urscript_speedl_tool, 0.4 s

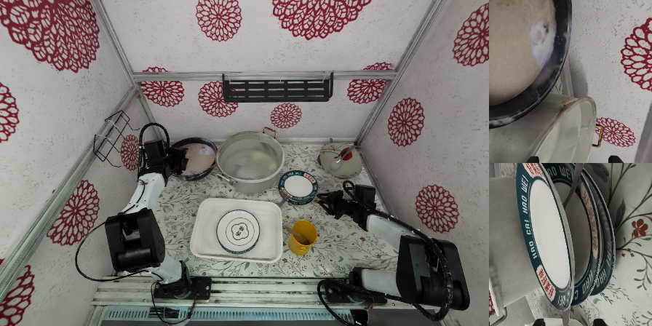R 307 765 437, -55 55 63, 30 83 -47, 28. L -267 634 586, 25 49 83, 13 -87 48, 41. Camera 857, -2 76 64, 100 2 0

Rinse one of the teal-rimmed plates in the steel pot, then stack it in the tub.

speedl(in_tool([0.001, 0.002, 0.001, 0.00, -0.01, -0.01]), a=5) # right
rq_move(178) # right
speedl(in_tool([0.000, 0.000, 0.000, 0.00, 0.00, 0.00]), a=5) # left
rq_move(147) # left
